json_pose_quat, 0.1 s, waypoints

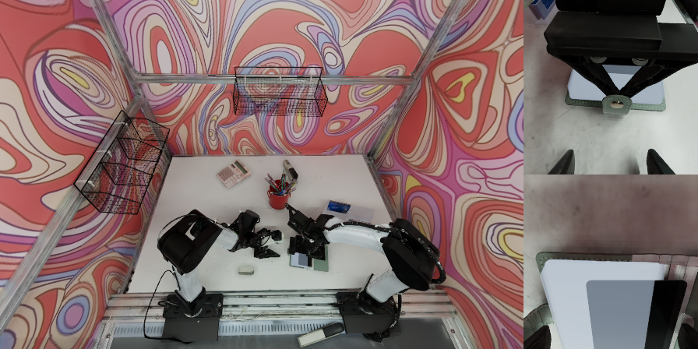R 171 -101 24, 0 9 -100, -18 -98 -9, 89. L 192 1 27, -9 -84 -54, -100 9 3, 50. Camera -124 74 888, 63 -1 -77, -2 -100 1
{"right": {"position": [0.171, -0.101, 0.024], "rotation": [0.047, -0.995, 0.090, 0.005], "gripper": 0.089}, "left": {"position": [0.192, 0.001, 0.027], "rotation": [0.361, 0.598, -0.643, 0.314], "gripper": 0.050}}

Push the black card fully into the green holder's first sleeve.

{"right": {"position": [0.171, -0.102, 0.022], "rotation": [0.024, -0.995, 0.094, 0.006], "gripper": 0.090}, "left": {"position": [0.193, 0.000, 0.027], "rotation": [0.359, 0.599, -0.643, 0.314]}}
